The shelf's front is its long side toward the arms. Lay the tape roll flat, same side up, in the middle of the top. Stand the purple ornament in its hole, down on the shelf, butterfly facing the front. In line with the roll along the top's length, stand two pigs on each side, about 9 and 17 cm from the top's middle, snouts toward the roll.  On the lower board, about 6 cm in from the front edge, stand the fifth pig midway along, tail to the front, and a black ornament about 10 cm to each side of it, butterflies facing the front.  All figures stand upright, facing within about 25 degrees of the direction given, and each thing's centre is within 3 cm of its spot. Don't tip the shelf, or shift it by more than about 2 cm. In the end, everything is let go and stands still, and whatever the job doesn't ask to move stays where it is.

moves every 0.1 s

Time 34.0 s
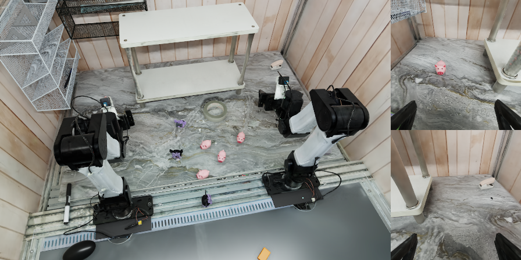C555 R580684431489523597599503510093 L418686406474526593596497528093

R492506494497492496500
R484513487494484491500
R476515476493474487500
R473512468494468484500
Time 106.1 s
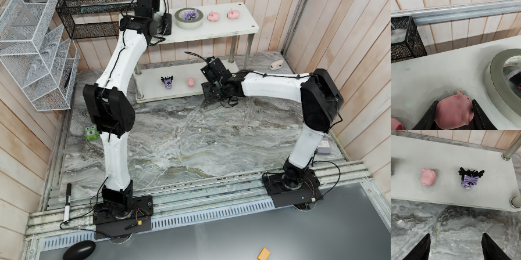C555 R518673424486568572596490528061 L471620457509544589599502490038

L494495501503495500490
L494495501502496500490
L495495500502497500490
L496496499
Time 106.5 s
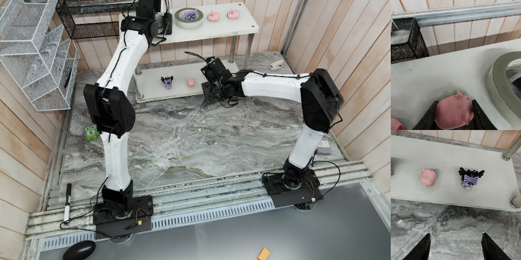C555 R518673424486568572596490528061 L470620457506543590600502492038

L497496499
L498496498
L499496498
L500496498
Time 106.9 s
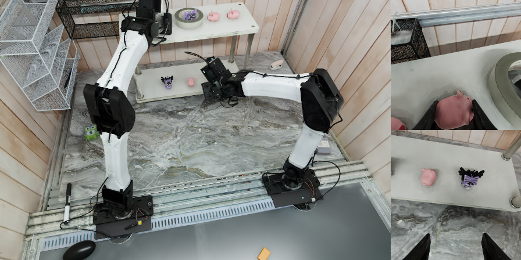C555 R518673424486568572596490528061 L470620457505542590600502494038

L500496498
L500497498
L501497498
L501498498
hold
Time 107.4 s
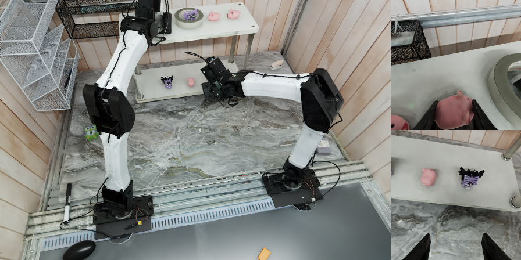C555 R518673424486568572596490528061 L470619457505542591600502494038

hold
hold
hold
L501501500499501500531
L501500500499501500531
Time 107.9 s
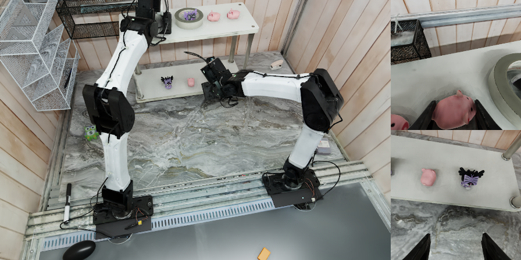C555 R518673424486568572596490528061 L470619457505542590600502494056

L501500500500501500523
L501498501
L502498501
L502498501
L501494497
L500491493
L499485485502501499500
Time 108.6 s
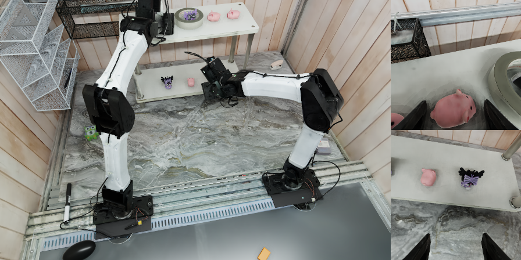C555 R518673424486568572596490528061 L470619456505543590600502493068

L498480477
L497475465503501499500
L496474458503502499500
L498480457502502499500
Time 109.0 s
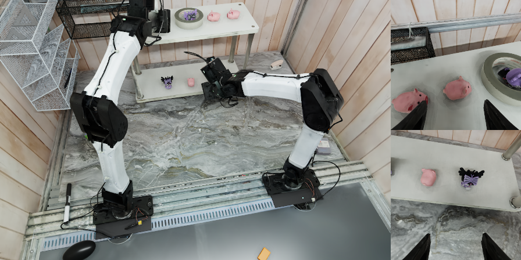C555 R518673424486568572596490528061 L468609445506539592600501493068

L499484461502502499500
L501493471
L501502480499501500500
L502508492
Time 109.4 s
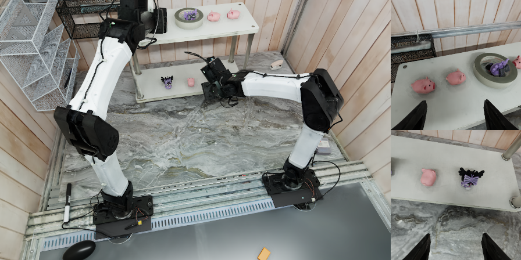C555 R518673424486568572596490528061 L467603435509535593600500491068

L502512498
L502510502
L503510502
L503510502
L502510502
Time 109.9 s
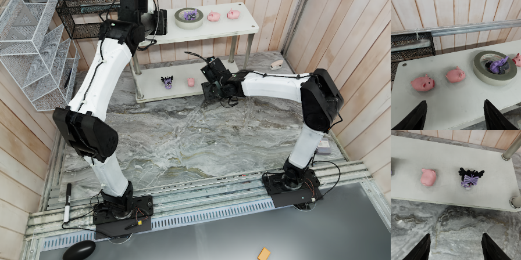C555 R518673424486568572596490528061 L467604434509536593600500490068

L502508502
L501505502
L501503502
L500503502
L500503502
L500503502
L500503502
L500503502
L500503502
L500503502
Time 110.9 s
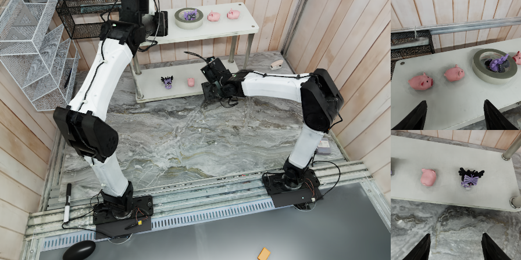C555 R518673424486568572596490528061 L468605434509537593600500490068

L500502501
hold
hold
hold
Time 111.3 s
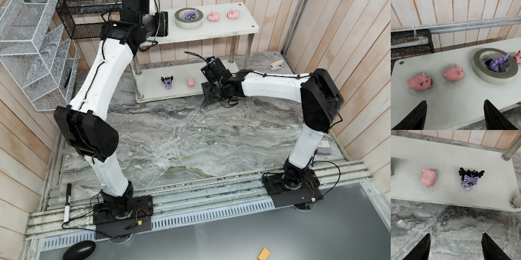C555 R518673424486568572596490528061 L468605435509537592600500490068

hold
hold
hold
hold
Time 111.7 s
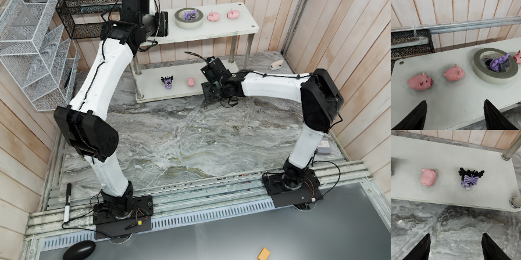C555 R518673424486568572596490528061 L468605435509537592600500490068

hold
hold
hold
hold
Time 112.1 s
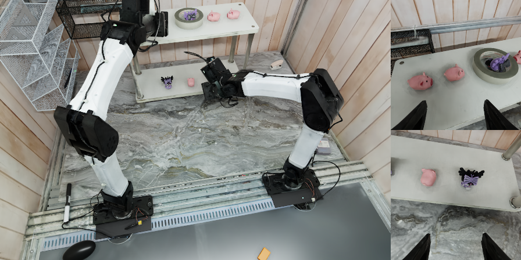C555 R518673424486568572596490528061 L468605435509537592600500490068

hold
hold
hold
hold
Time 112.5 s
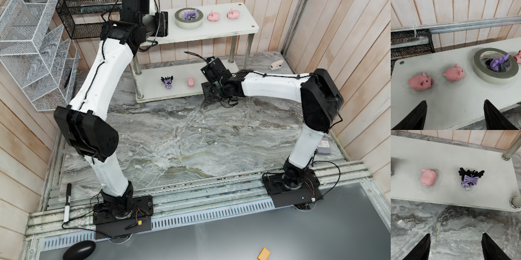C555 R518673424486568572596490528061 L468605435509537592600500490068

done
